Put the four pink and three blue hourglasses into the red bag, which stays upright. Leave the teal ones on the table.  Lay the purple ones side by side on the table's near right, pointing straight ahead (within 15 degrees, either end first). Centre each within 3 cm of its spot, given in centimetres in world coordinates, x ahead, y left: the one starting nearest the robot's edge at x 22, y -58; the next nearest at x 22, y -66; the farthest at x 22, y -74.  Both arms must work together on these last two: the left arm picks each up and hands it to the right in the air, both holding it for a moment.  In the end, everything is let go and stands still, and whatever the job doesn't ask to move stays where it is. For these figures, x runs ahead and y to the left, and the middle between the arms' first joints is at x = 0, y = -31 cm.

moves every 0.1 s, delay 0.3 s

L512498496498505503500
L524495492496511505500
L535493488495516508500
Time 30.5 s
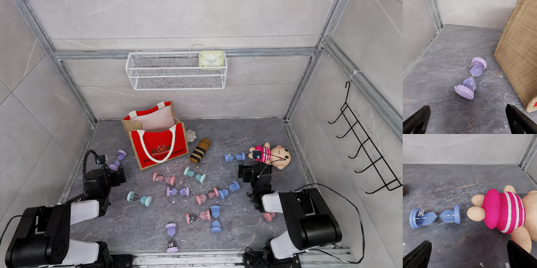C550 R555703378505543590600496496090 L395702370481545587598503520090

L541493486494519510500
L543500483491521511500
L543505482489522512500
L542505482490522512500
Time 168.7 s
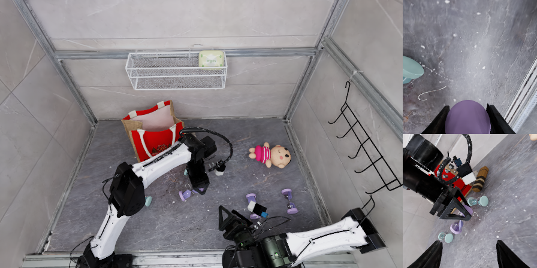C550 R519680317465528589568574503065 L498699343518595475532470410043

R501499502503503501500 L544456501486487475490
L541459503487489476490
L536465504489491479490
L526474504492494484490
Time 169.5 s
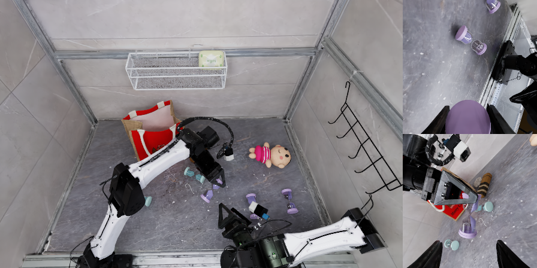C550 R519678318468522592564577504065 L516685342554577466540441429043

L519478505497498488490
L518478505498499488490
L517479504498499488490
L516479503498500489490
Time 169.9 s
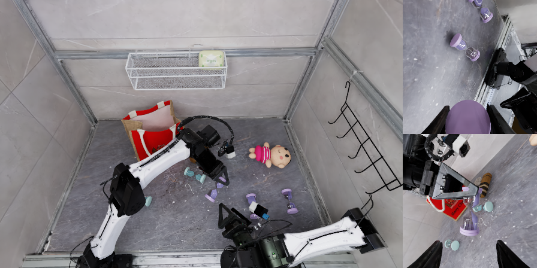C550 R519678318468522592563577504065 L520682343560572465540435435043

L514481503499500490490
L512483503500501491490
L510484502501501492490
L510485502501502492490
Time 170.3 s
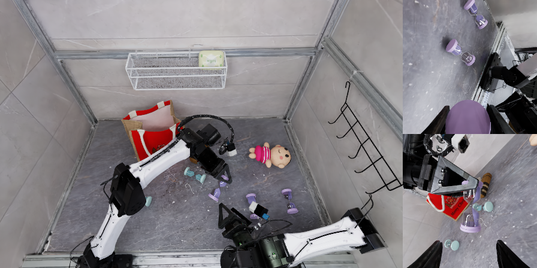C550 R519678318468522592564577504065 L522680343564569465539432438043

L509485502501502492490
L509485502501502492490
L508487502501502493490
L505491502501501495490
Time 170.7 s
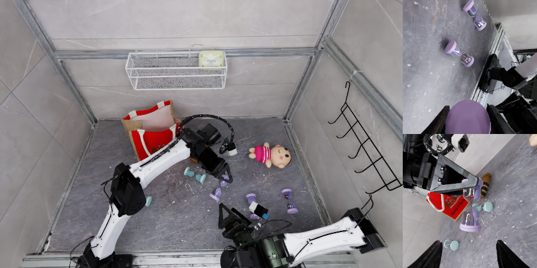C550 R520678318468522592564577504065 L523680344565568465539431439043

L503496501
hold
hold
hold
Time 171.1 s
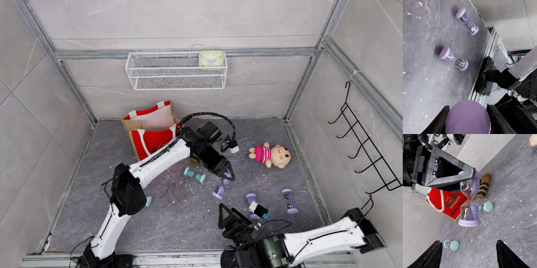C550 R520678318468522592564577504065 L525676344568564464534429438043

hold
hold
hold
hold
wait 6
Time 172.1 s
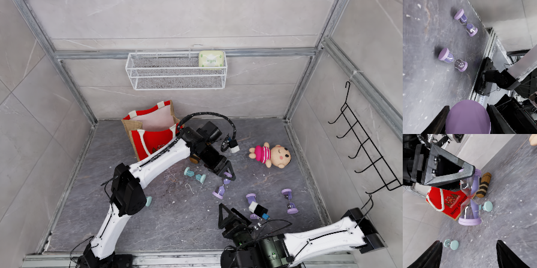C550 R519678318468522592564577504065 L525676344569563464533429438043

hold
R496503506
R492506511
R488507518
R482503522
R479499523501497503500
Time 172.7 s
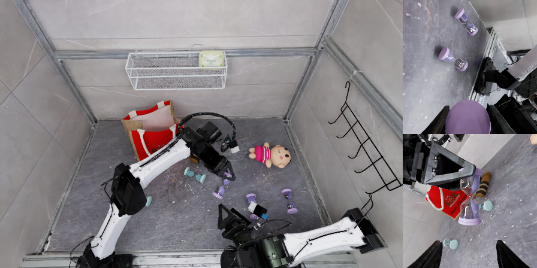C550 R519680318468523592565576504065 L525676344568563464534429438043

R477496521501496504500
R479493516502495505500
R481491514502495506500
R485490512502496506500
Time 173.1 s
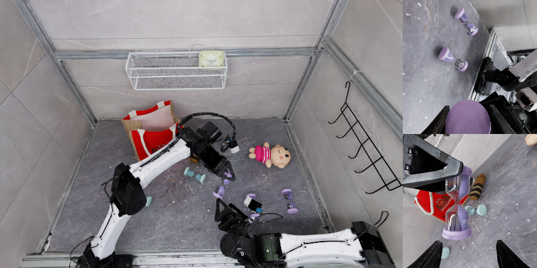C550 R518685325472525593568574501065 L525676344568563464534429438043

R488491511502497506500
R490491509502497505500
R492493509502498505500
R492493510501499504500
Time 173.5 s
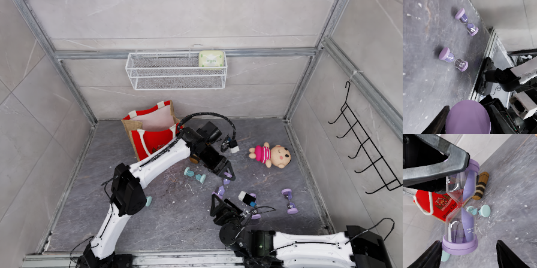C550 R514686330470525592568574502065 L525676344568564464534429438043

R493493510501499505500
R494492509502499505500
R494489506502499505500
R495490504502499505500
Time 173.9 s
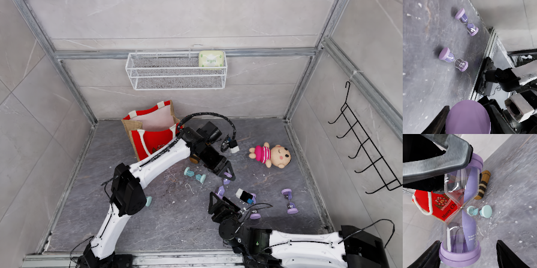C550 R513687332469526592568573502065 L525676344568564464534429438043

R496491503502499504500
R497491503502500504500
R498492503502500504500
R499493503501500503500
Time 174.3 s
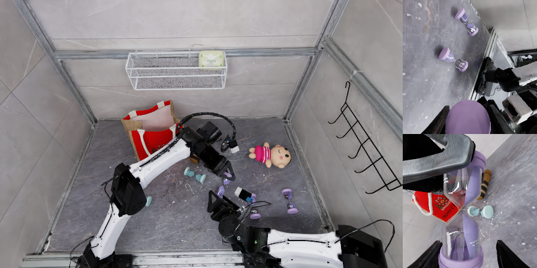C550 R512687333468525591567574503065 L525676344568564464534429438043

R499495502501500502460
R499497501500500501460
R499497500500500501460
R500498500500500501460
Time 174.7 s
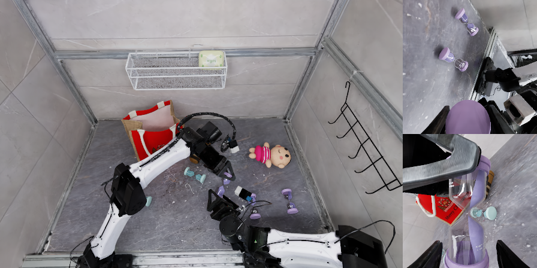C550 R511686334468523592566575504056 L525676344568564464534429438043

R500498500500500500460
R500498500500500500460
R500498500
hold
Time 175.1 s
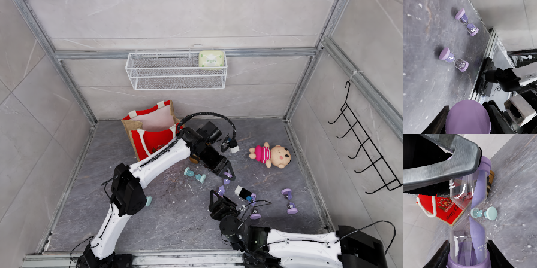C550 R511685334468523592565576504043 L525676344568564464534429438043

hold
hold
hold
hold
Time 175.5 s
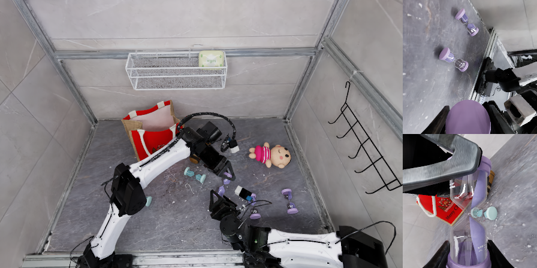C550 R511685334467523592565576504043 L525676344568564464534429438043

hold
hold
hold
hold
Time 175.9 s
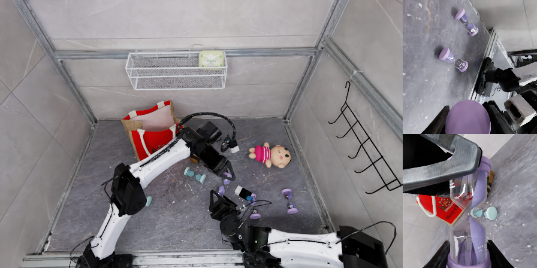C550 R511685334467523592565576504043 L525676344569564464534429438043

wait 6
L499500500500500500523
L499500500500500500523
L499500500500500500520
hold
R501503500
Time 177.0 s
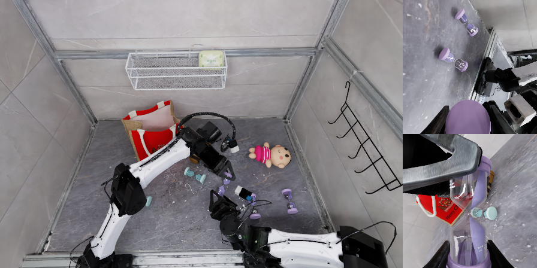C550 R511685334467524592566575504043 L525676344569563464534429438044

R501503500
R501503500 L501498501
R501503499 L501498501
R501503499 L493488507
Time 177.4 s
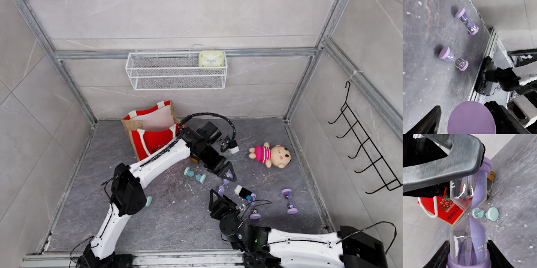C550 R511684334467523592565576504043 L525677344568564464534429439064

R501503499 L485479514
R501503500 L475473518501498501500
R501503500 L469479518500497504500
R509511496498499495490 L461498510497495510500
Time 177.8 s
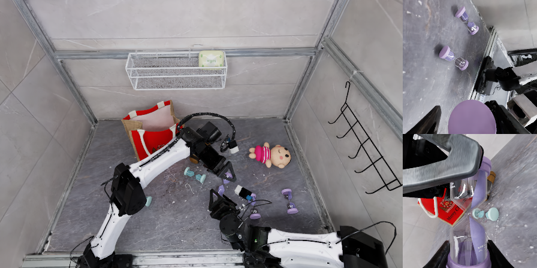C550 R511684334468523592565576504043 L524675344568564464534429438064

R517519492497498490490 L458506504497493514500
R525526496493497485490 L455507500498491515500
R530532501490496480490 L453501500501490513500
R532537504486495477490 L453498500503489512500
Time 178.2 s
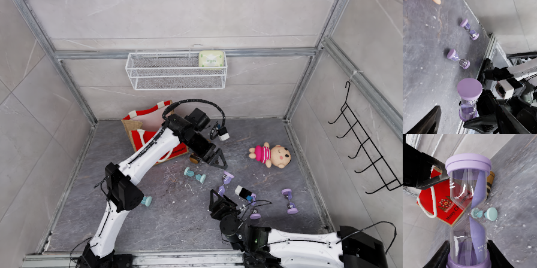C550 R512685334468523592566575504043 L514666351569566470538431438064

R532542500483491476490 L454500502504489512500
R531542495480488476490 L456504503503488512500
R531540491478486477490 L457507503503488512500
R532534486477484478490 L457509503503488511500
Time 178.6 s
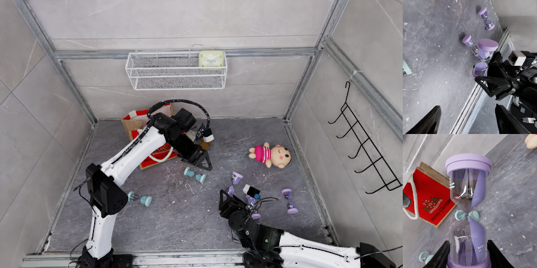C550 R523690336473533591575567498043 L499666349562574476552437442064

R531525483476483479490 L457508503504488510500
R528511481478482481490 L458507503504488510500
R526503481480481482490 L458506503504488509500
R526501479482481483490 L458507503504488509500
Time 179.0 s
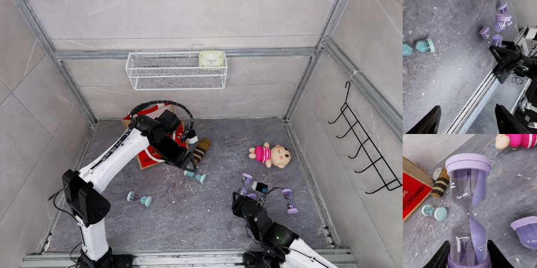C550 R537700337481553583586549489043 L485667348556581484565445447064

R526501478483482483490 L457508503504488509500
R526502477483483484490 L456508503504488509500
R526501478484483485490 L457507503505488509500
R526503478484484487490 L457507502505488509500
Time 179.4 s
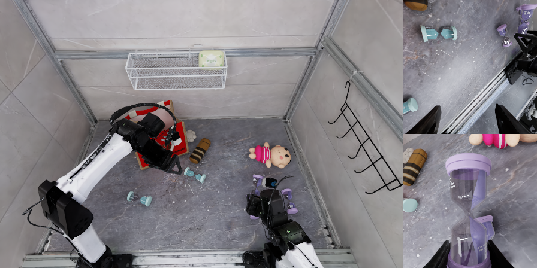C550 R551701335489570570595529486043 L470667346550586493574453452064

R525504478484484488490 L457507502504488510500
R522509479485483491490 L456507502504488510500
R521512480486484493490 L455508502504488510500
R512519488490485497490 L454509500504489510500
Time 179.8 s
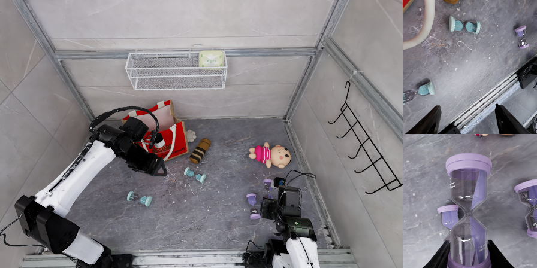C550 R565702330500583556599509487043 L456668345543590503583462459064

R503524496494486499490 L455509499504489510500
R496526504498489501490 L455509498504489510500
R493526508501493502490 L455509498504489511500
R494518512504495502490 L455509498504489511500
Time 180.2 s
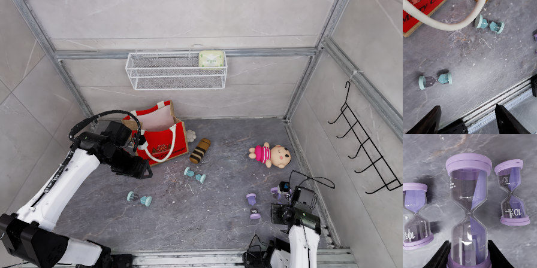C550 R574709324504591542600498494043 L442669343535593513590470469064

R495514513505497502490 L455509498503489511500
R496510512505498502490 L455510497503489511500
R495508511504498503490 L455510497503488511500
R495504509503499503490 L455511496504489511500
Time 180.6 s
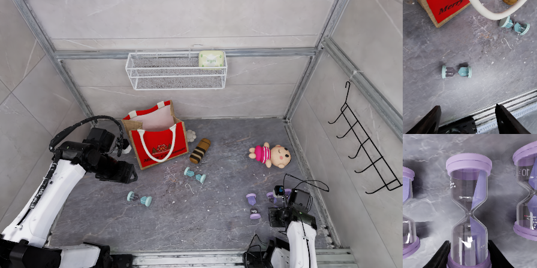C550 R574718324502593538600498500043 L428670341525595521596480480064

R495500507503499503490 L455510496504489511500
R494500503502499503490 L456509497504489511500
R493500501501499504490 L457508498504490511500
R493500500501500504490 L470506502503494508500
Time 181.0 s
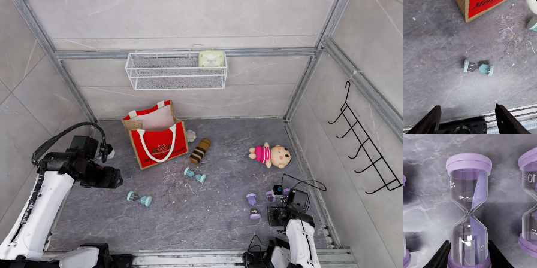C550 R574721326502592539600497501043 L416673338514596526599488490064

R493500500501500504490 L483504504502497506500
R493500500501499504518 L493502507501500504500
R494500500500499504518 L496503506
R495500500500500503517 L497502506
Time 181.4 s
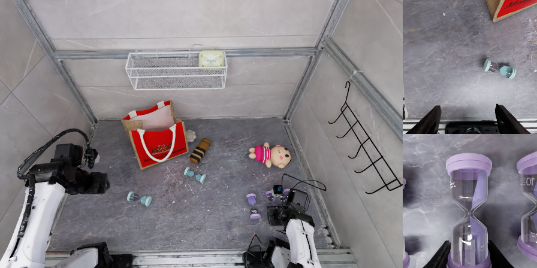C550 R574721326502592540600497502043 L403675334502595531600497502064

R497500499 L497503505
R499501498 L498503504
L498503503
R500501498 L499503502
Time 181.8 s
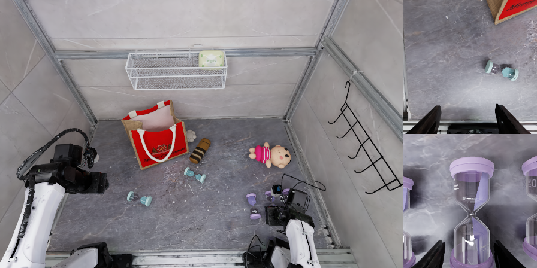C550 R573721327499591541600500502059 L402674335500595532600499502064

R500501498
R500501498
R501488495
R501475492
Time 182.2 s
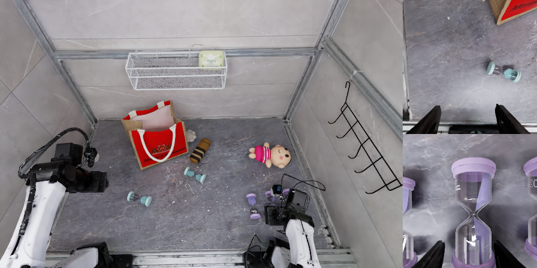C550 R572721327499591541600500502059 L401675336499595532600500502064

R501462491
R501459490
R499467487497498501500
R497477485496498501500
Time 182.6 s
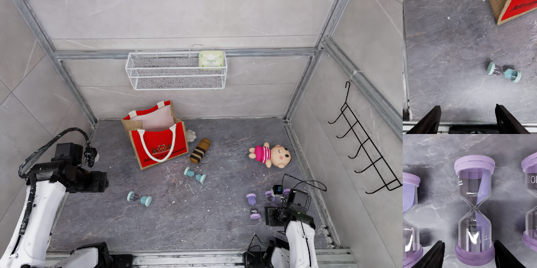C550 R572717326499591542600500501059 L401675336499595532600500502064

R496482487496498501500
R497484490497497501500
R499484493
R500485496
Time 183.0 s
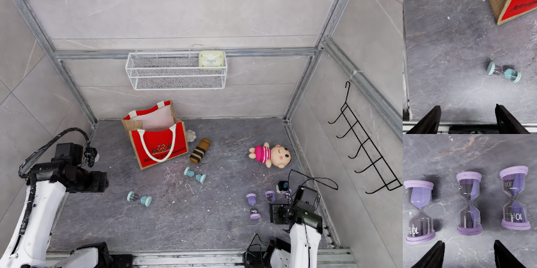C550 R573706324500591543600500500059 L401675336499595532600500502064

R499487497
R500487497
R501486498
R501485499
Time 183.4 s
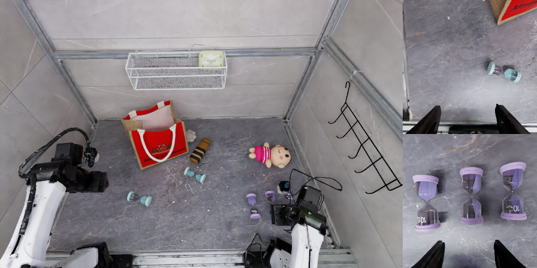C550 R573703321499591541600501501059 L401675336499595532600500502064

R501488500
R501492500
R501494501
R501494502
